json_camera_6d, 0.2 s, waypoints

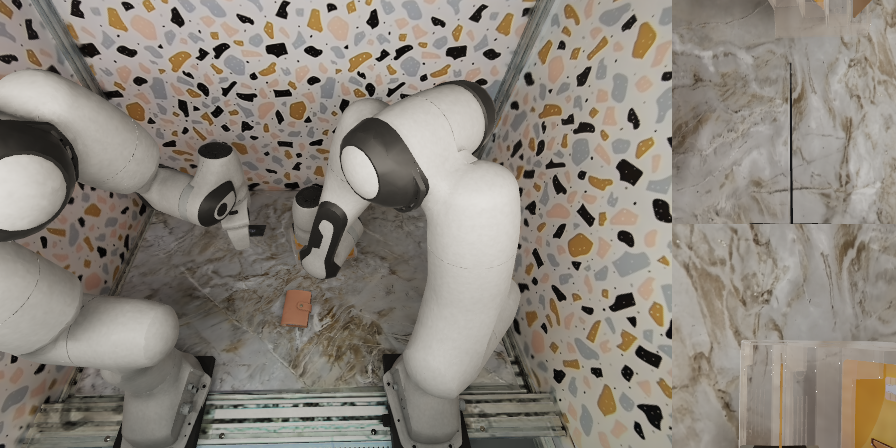R -76 82 964, -6 51 86, -29 -83 48, 1. L -265 11 889, -4 59 80, 29 78 -56, 1. Camera 868, 2 -65 -76
{"right": {"position": [-0.076, 0.082, 0.964], "rotation": [-0.956, 0.217, -0.198, -0.287, -0.830, 0.478], "gripper": 0.001}, "left": {"position": [-0.265, 0.011, 0.889], "rotation": [0.955, -0.212, 0.208, 0.294, 0.778, -0.556], "gripper": 0.001}}

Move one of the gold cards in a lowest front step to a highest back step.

{"right": {"position": [-0.068, 0.054, 0.927], "rotation": [-0.954, 0.213, -0.211, -0.292, -0.820, 0.493], "gripper": 0.000}, "left": {"position": [-0.265, 0.011, 0.889], "rotation": [0.955, -0.212, 0.207, 0.293, 0.778, -0.555], "gripper": 0.000}}
